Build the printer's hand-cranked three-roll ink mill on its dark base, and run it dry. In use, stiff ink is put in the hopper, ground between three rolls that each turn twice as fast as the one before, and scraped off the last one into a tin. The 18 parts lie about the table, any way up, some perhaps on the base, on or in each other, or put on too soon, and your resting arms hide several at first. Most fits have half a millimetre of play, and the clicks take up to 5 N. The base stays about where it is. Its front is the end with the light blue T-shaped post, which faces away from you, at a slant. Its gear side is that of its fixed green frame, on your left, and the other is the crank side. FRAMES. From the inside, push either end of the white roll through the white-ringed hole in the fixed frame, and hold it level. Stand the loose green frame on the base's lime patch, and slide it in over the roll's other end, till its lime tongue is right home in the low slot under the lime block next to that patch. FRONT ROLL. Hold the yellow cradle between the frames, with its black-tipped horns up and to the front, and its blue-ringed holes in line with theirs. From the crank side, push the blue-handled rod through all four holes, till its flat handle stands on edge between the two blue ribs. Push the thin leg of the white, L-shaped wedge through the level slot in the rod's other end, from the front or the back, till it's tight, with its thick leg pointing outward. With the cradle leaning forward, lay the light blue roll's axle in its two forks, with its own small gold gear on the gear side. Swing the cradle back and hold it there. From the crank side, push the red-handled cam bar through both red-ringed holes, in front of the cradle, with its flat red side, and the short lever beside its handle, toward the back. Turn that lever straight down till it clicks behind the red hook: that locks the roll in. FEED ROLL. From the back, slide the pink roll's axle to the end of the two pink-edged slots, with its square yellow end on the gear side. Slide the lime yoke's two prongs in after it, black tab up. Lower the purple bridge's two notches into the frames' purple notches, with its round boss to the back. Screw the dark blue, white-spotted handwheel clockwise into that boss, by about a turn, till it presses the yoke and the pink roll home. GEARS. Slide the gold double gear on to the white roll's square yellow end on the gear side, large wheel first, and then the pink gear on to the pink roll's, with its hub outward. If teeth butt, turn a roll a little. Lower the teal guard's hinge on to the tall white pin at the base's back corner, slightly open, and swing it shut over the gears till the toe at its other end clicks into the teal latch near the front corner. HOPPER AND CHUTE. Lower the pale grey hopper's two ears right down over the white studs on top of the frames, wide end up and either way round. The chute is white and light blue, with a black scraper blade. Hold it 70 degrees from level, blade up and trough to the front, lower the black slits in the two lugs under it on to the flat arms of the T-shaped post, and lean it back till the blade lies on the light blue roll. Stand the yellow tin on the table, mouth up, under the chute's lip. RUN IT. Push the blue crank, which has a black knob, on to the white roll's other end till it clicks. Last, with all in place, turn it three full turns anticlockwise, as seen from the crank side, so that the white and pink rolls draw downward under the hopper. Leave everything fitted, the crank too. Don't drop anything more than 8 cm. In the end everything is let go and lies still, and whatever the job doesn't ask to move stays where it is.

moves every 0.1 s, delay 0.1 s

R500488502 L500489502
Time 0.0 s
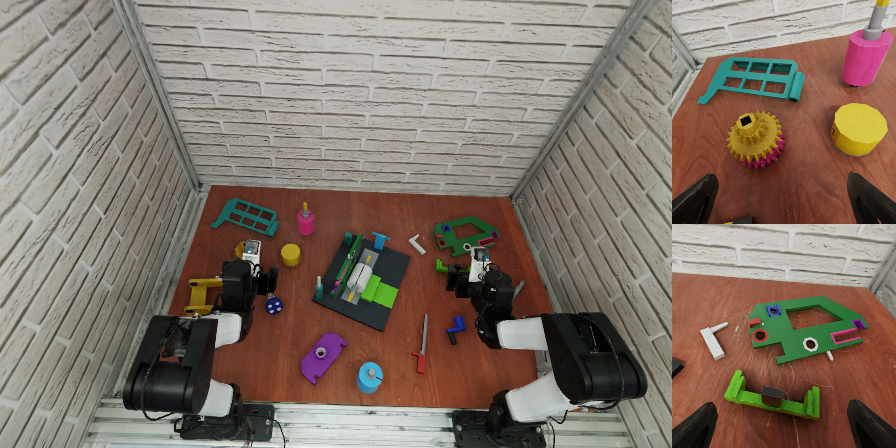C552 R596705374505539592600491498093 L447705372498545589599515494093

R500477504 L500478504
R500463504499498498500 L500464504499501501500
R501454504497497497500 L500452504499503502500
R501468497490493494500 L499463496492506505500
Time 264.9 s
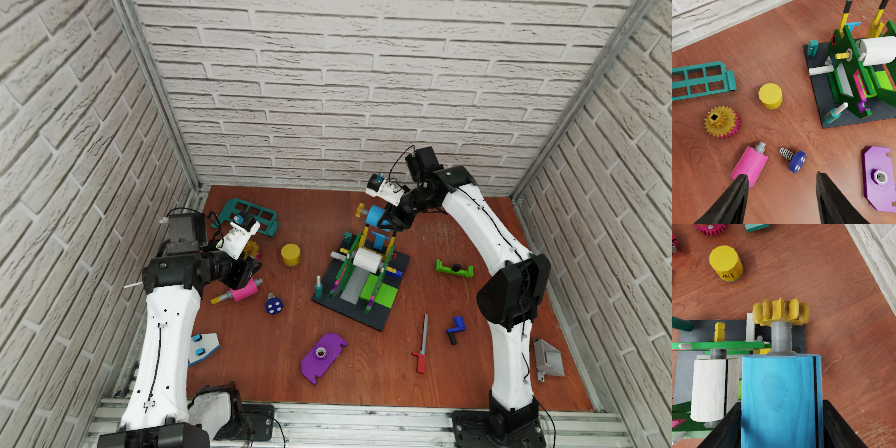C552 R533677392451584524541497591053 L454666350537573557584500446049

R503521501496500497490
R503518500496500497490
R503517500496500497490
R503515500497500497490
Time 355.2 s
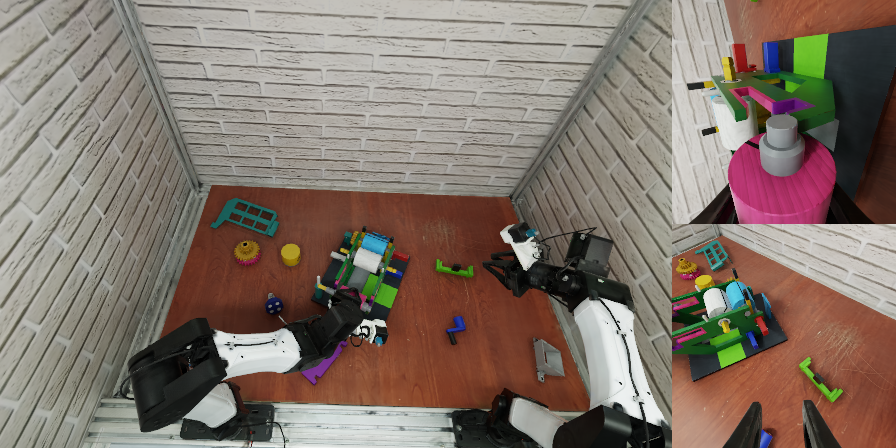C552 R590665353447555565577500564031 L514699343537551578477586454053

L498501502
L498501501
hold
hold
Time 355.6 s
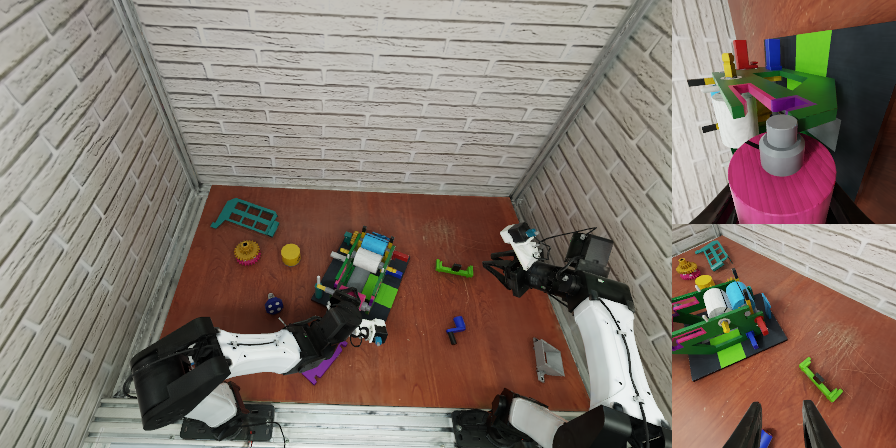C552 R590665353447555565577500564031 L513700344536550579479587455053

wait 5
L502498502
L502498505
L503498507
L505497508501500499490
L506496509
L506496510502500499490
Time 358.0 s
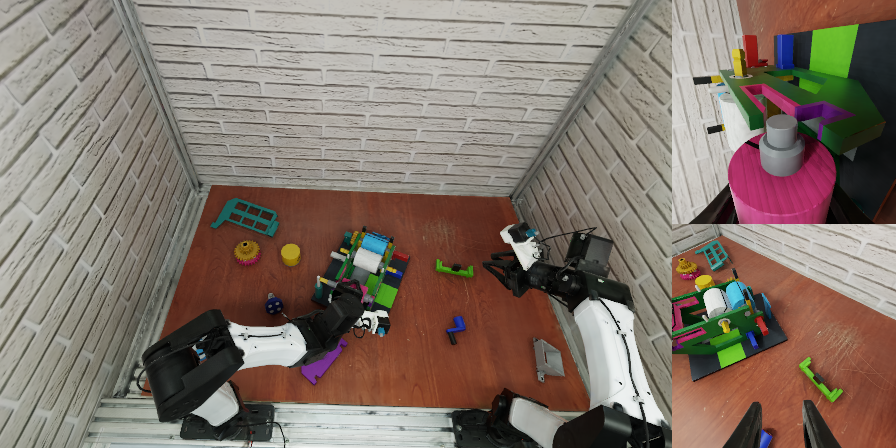C552 R590665353447555565577500564031 L515699349535547581481588457053

L501501498
hold
hold
hold
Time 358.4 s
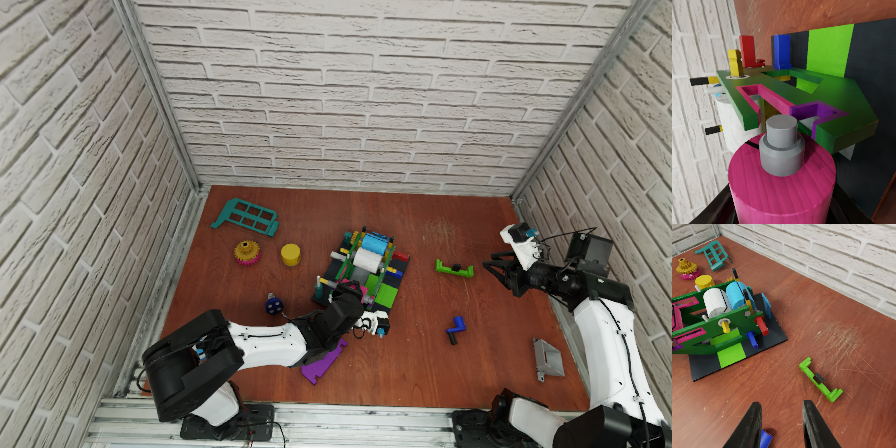C552 R590665353447555565577500564031 L515699349535548580480588456053

hold
L501500501501500499490
L502501503
L503501506502501499490
L505499508
L506496510502500498490
L506494512502500497490
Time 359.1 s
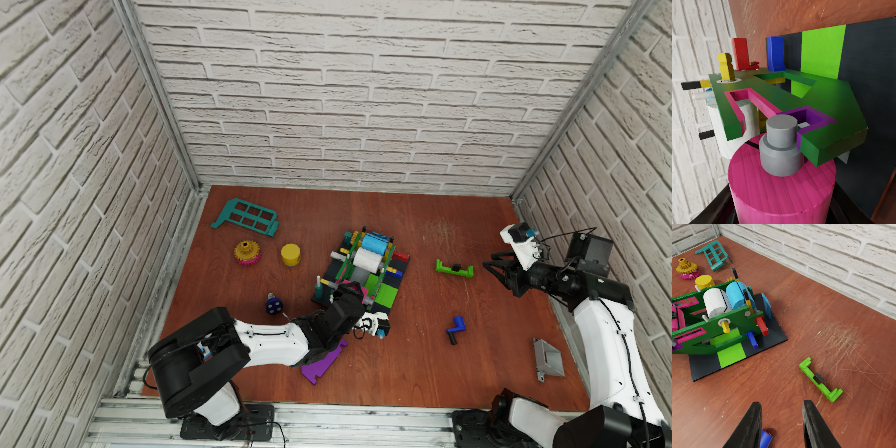C552 R590665353447555565577500564031 L515701349535549580478587456053

L507494514502500497490
L507494517503499497490
L506494516503499497490
L505494514502499497490
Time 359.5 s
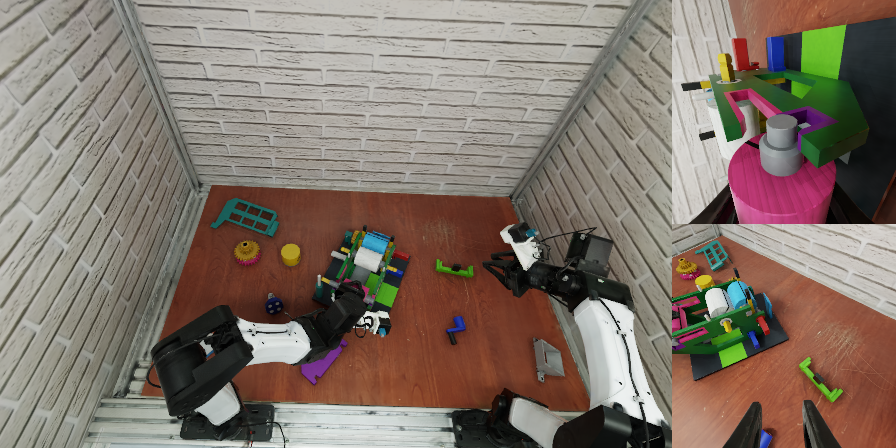C552 R590665353447555565577500564031 L516701350535549580478587456053

L503495512502499497490
L502495512502499497490
L502495512502499497490
L502495512502499497490
L502495512502499497490
L502495512502499497490
L502495512502499497490
L502495512502499497490
L502495512502499497490
L502495512502499497490
L502495512502499497490
L501494508502499497490
L499493503502499496490
L498493500502499496490
L497493498502499496490
L496493496502499496490
L496493493502499496490
L495492491502499496490
L494492491502499496490
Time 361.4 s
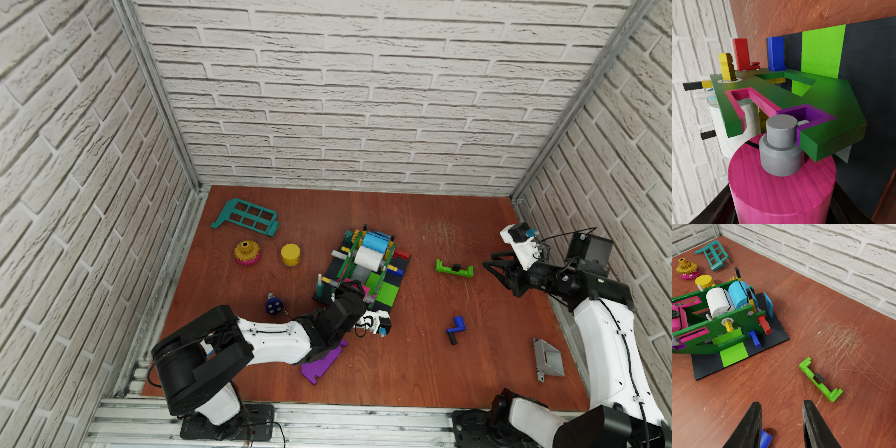C552 R590665353447555565577500564031 L516701350536548580478587457053

L494493492502498496490
L494495495501498497490
L495496497501498497490
L495496498501498497490
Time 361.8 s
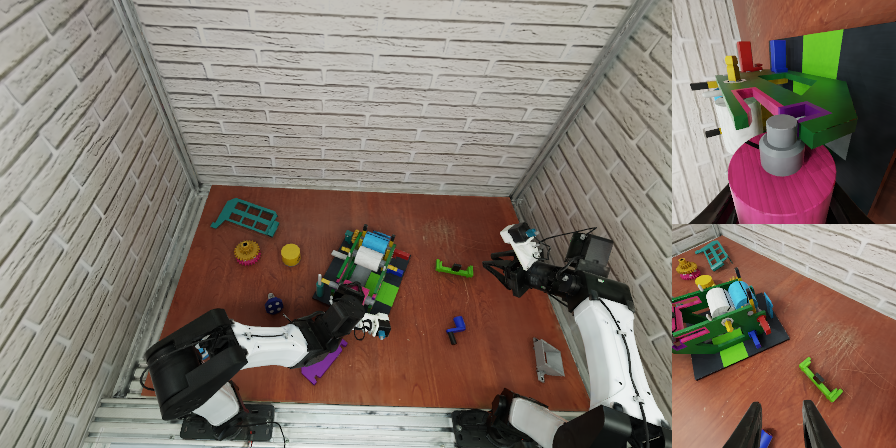C552 R590665353447555565577500564031 L516700348537548580479588458053

L495496498501498497490
L495496498501498497490
L496496499501498498490
L498497500
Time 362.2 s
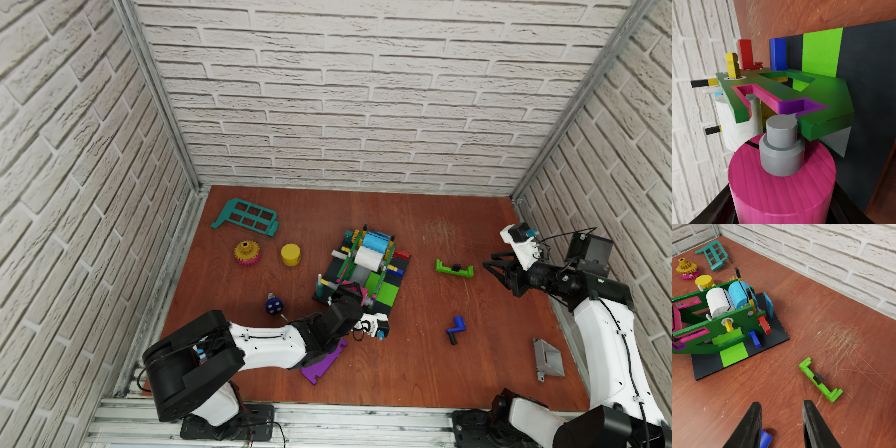C552 R590665353447555565577500564031 L515700348536547580480588457053

hold
hold
hold
hold
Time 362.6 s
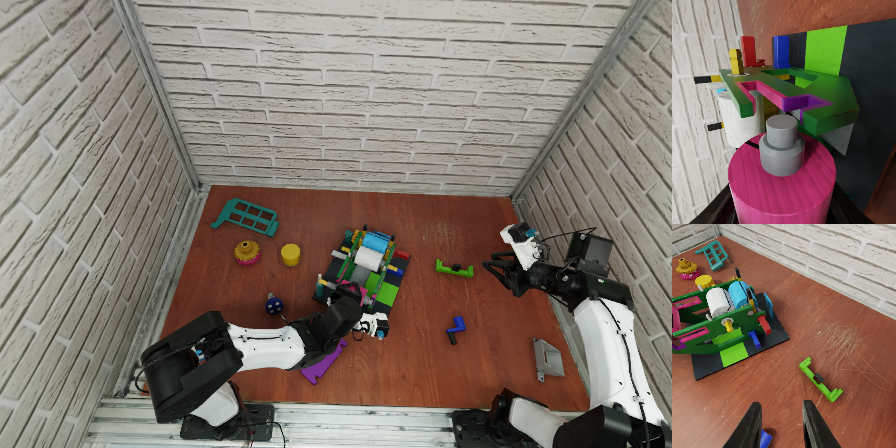C552 R590665353447555565577500564031 L515699348536546581481589458053

hold
L502500502
L503500504
L504500506501500500490
L505499508
L505500507
L505501506
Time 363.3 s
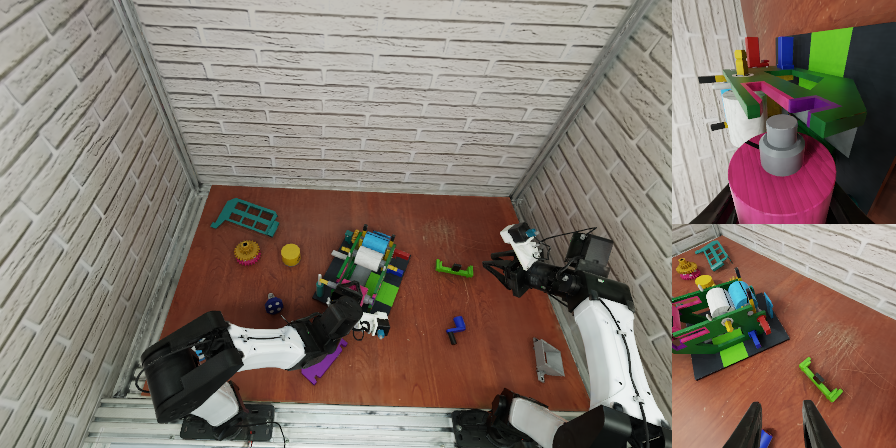C552 R590665353447555565577500564031 L515698348536545582482589459053

L505501505
L506500505
L504500504
L502499503
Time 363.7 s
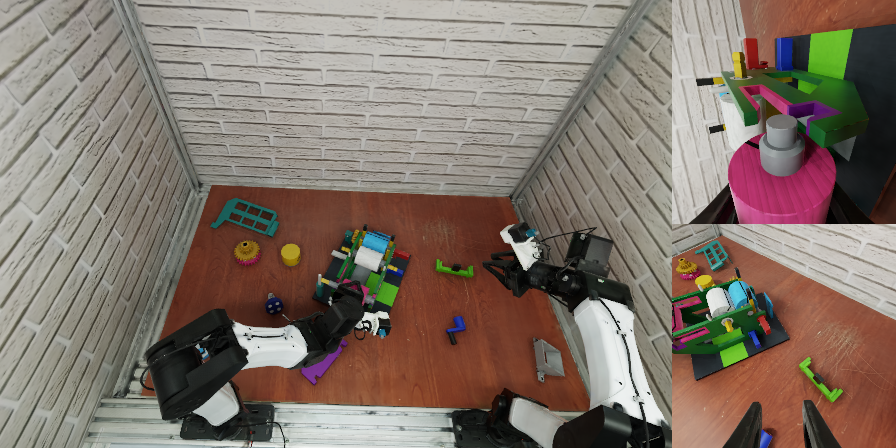C552 R590665353447555565577500564031 L516699349536545581482589458053

hold
hold
hold
hold
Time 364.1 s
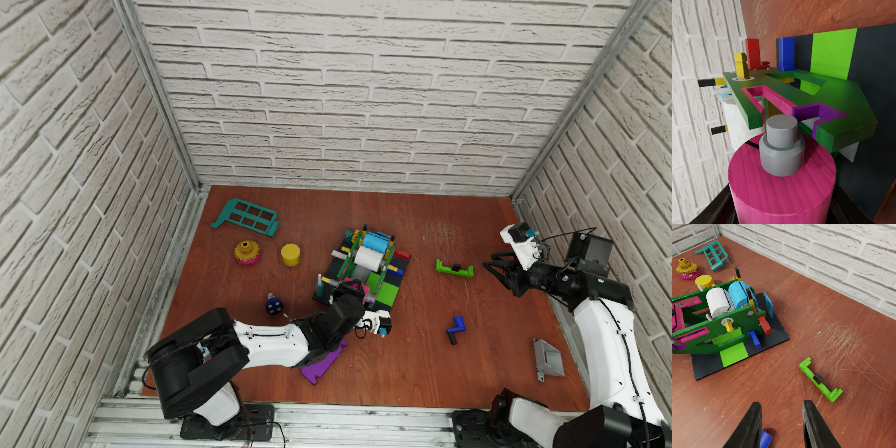C552 R590665353447555565577500564031 L516699349536545582481589459053

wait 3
L499501498
L497501496
L496501494
L494501492
L494501492
L493501493
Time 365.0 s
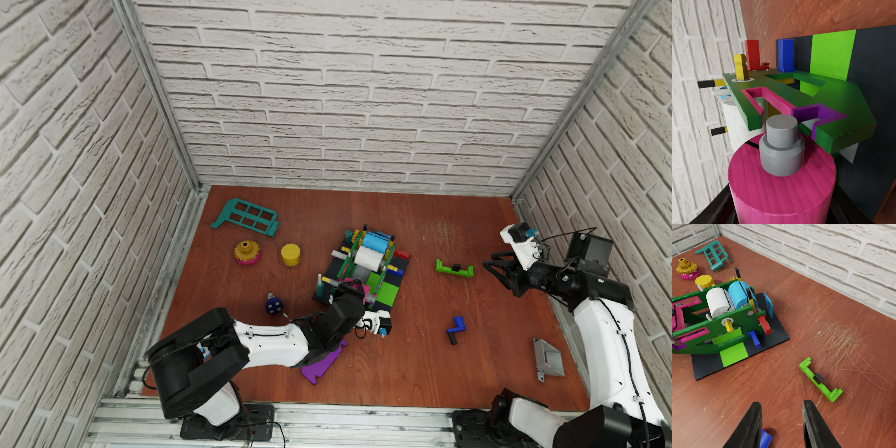C552 R590665353447555565577500564031 L516699349537545581481589459053

L493501494
L494501495
L494501494
L495501496
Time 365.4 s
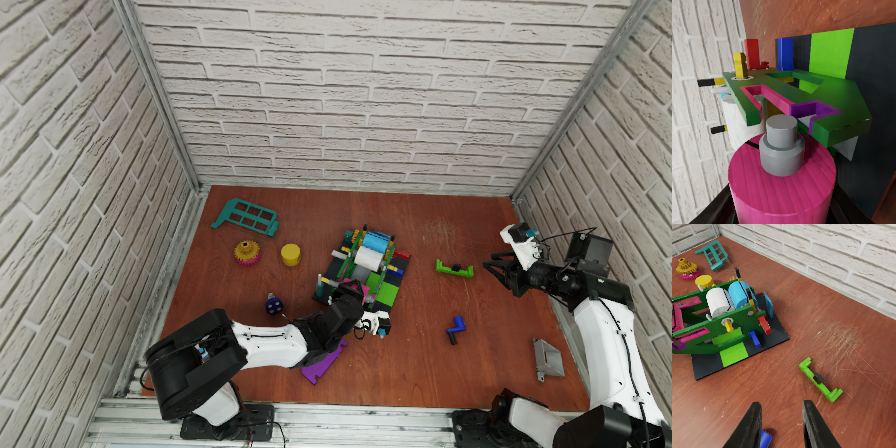C552 R590665353447555565577500564031 L516699349537545581481589459053

L497501497
L498502498
L499502499
hold
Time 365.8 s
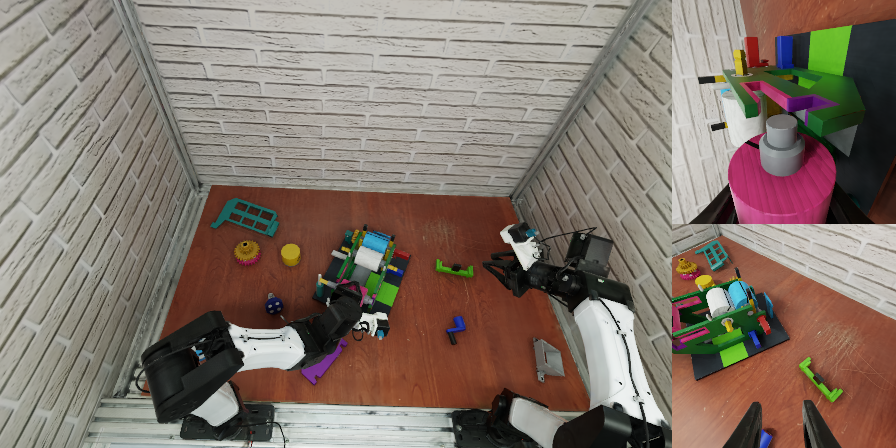C552 R590665353447555565577500564031 L515699348536545582481589459053

L500501501
L501501503
L502501504
L503501506
L504501507
L505501508
L506501507
L506500507
